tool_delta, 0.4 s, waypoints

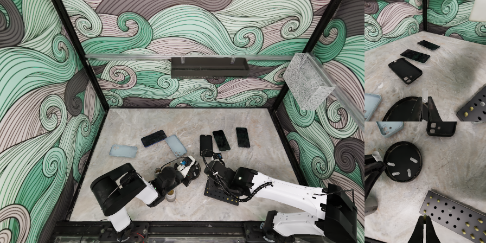R 139 791 324, -20 88 44, 98 17 11, 4. L 60 792 392, 74 22 64, 65 1 -76, 10. Camera 908, 0 77 64, 100 0 0

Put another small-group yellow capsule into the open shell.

R545478487534494467498 L500500500500500500497
